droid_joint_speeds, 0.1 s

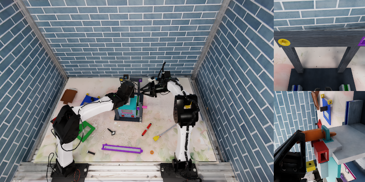R joints 5 124 99 -47 -73 23, 442 -115 174, 3 96 -27, -8 -27 -96, 33. L joints -44 115 91 -11 -33 -22, 463 -16 186, 87 -8 -48, -8 -100 2, 7. Camera -120 -86 875, 63 1 -78, 0 -100 -2

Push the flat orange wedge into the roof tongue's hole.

[0.00, 0.00, 0.00, 0.00, 0.00, 0.00, 0.64, -0.01, 0.00, 0.02, -0.01, -0.01, -0.01, 1.00]
